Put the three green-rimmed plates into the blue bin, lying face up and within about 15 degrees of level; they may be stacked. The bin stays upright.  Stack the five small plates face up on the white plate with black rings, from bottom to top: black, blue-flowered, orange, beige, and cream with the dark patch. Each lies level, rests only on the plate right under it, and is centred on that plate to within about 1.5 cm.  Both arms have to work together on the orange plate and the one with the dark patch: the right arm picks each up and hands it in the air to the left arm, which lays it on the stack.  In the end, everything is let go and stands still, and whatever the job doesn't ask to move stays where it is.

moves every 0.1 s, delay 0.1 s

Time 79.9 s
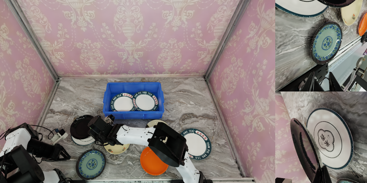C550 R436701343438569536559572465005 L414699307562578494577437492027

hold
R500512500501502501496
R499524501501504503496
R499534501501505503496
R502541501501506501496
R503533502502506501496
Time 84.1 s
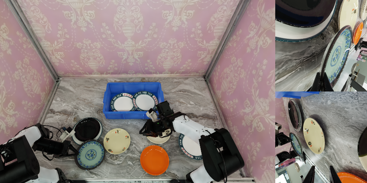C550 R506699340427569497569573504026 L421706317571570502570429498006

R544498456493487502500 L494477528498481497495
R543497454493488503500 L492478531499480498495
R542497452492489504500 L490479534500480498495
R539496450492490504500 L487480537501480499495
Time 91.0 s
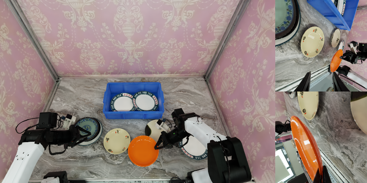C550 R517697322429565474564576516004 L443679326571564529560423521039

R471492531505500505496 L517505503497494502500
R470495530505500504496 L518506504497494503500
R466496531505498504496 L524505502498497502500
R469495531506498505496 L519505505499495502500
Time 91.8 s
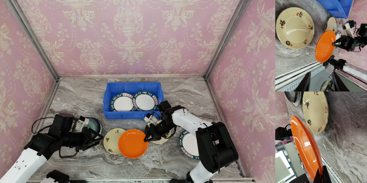C550 R506697330429565472564576516004 L457676321574563523559422522039

R480495521506499505496 L507506510503495502500
R482495521506499505496 L505506512503494502500
R483494520507499505496 L505507511502495502500
R483494519507499505496 L505507511503495502500
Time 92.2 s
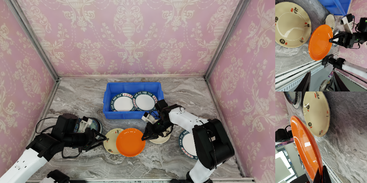C550 R503698332430565472564576515004 L461675320575562522559422521039

R482494518507498505496 L505507511503495502500
R484494518507498505496 L504507512503495503500
R486494517507499505496 L501508513503495503500
R488494515506499505496 L498508514503494503500
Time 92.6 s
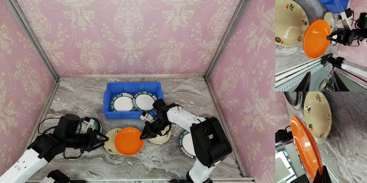C550 R501698334430565471563576516004 L463674319575562522558422521039

R489494514506499505496 L498508514503494503500
R489494514506499505496 L498508514503495503500
R489493514507499505496 L498508514503495503500
R491493512506499505496 L498507511503496502500
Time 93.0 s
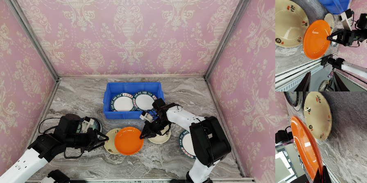C550 R500698335429565472563576517004 L462675321574562524559422521039

R493495508504499504496 L498506508502497502500
R496498504 L499503504
L499500502
hold
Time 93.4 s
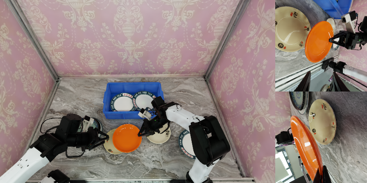C550 R499697337427563474560577520004 L462676323573563527560423521039

hold
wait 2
L499516500
L497530501501500500500
L497535501
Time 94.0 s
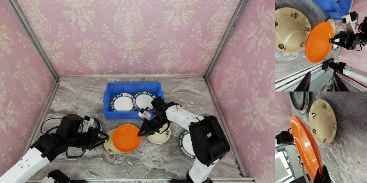C550 R499697337427563474560577520004 L462681322572564526560424523039

L500530505504501498500
L506523510507501497500
L514518512508502497500
L519514513506501497500
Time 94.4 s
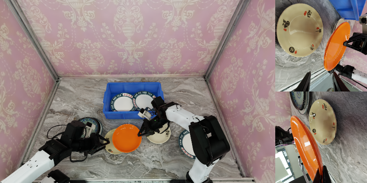C550 R499697337427563474560577521004 L461694322571565526561424523039

L523508514506501497500
L522504515505499497500
L517500513505498497490
L512497511504498497490
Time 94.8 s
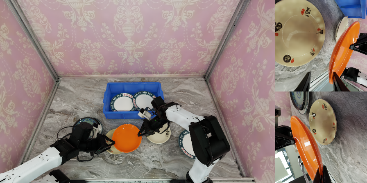C550 R499697337427563474560577521004 L468698325572565526561424521033

L506496508504498497478
L503497505502499498484
L502499503501499499491
L501499501
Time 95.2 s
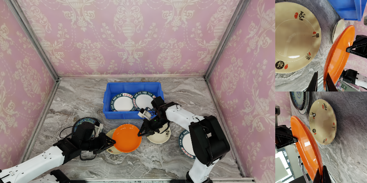C550 R499697337427563474560577521004 L469698326573563528560422520014

hold
hold
L501499501501500500486
L501499501501500500486
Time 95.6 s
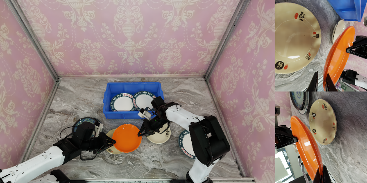C550 R499697337427563474560577521004 L469697327573562528559421518004

L499502499
L498502500
L498502500
L499502500
L499502500
R501499500500501500526 L499502500
R502499500500501500526 L499502500
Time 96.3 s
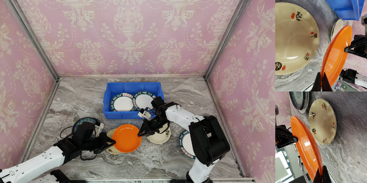C550 R499697337427563473560577521010 L469697327573562529559422519004

R507495502500501500524
R513491504500501499506 L502497500
R521485507 L488492500502498498497
R527480509 L473488500502494497497
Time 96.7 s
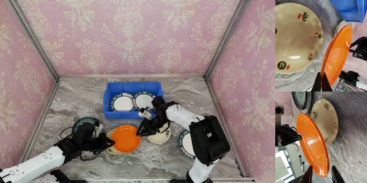C550 R500694338426562474558578521034 L468699326571564529561423522004

R530479506 L463486499502491497497
R522487499499498497500 L460488498502490498497
R514495493498498497500 L461493495500491499497
R508501490497498497500 L461497494498492499497
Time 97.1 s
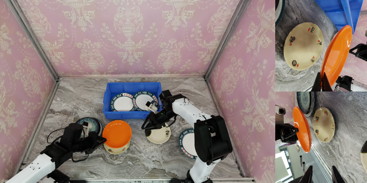C550 R506688342425562476558578522034 L452693329566560545553420529004

R506503492498499497500 L461499494498491499497
R505503494498499497500 L462498494498491498497
R505503495499500497500 L466499494498493498497
R505503496 L467499495498493498497
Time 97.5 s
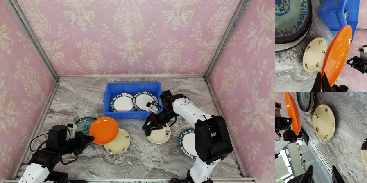C550 R507688341426562474558579521034 L438693331557560555547420538004

R504503498 L468496497499493498497
R503503498 L471492499501494498497
R503503498 L473490504502495498497
R503503499 L476489509502496499497
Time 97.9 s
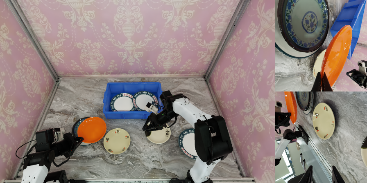C550 R507689341427563474559578521034 L425696331547563561539423550004

R502502499 L479488511502497499497
L483488512504498499497
L491486509505501499497
L497488512505501500497
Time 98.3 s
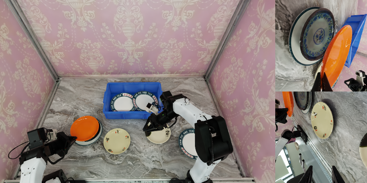C550 R508689340427564474560577521034 L417697333542566562534425557004

L501488515506501500497
L500489518506500500497
L498491518505498501497
L497494516504497501497
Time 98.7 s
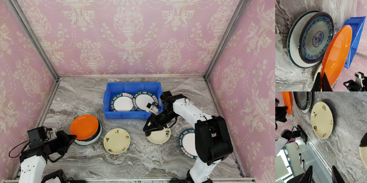C550 R508689340427564474560577521034 L417697336541565564534424556004

L497495515503497501497
L497496514503497501497
L497498513502497500497
L498497510503498500497
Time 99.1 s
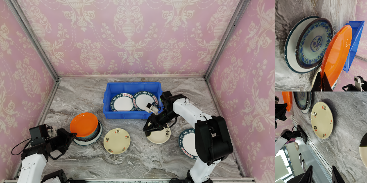C550 R508689340427564474560577521034 L416697339538566565532425557004

L499496508503499500497
L500496505503500500497
L501496504
L502496503
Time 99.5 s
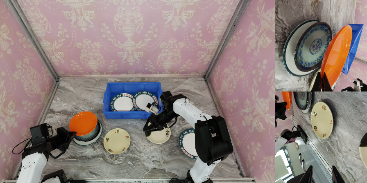C550 R508689340427564474560577521034 L416697340537565566531424557004

L502497503502502500497
L502497503
L501497502
L501497501
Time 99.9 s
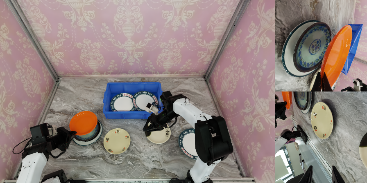C550 R507689340427564474560577521034 L416697340537565566531424557004

L501497501
L501497501
L501497501
L501497501
